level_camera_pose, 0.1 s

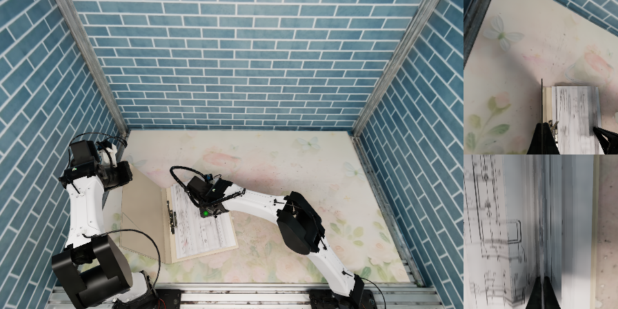R -60 862 439, -9 93 37, 97 0 23, 2. L -337 692 472, 15 78 61, 91 -34 21, 3. Camera 896, 1 78 63, 100 -1 0
R485715360491593537597500523002 L416673368515578561591466521003

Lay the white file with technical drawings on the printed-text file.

R485717359493593536597499523000 L415673368514578561591466523000
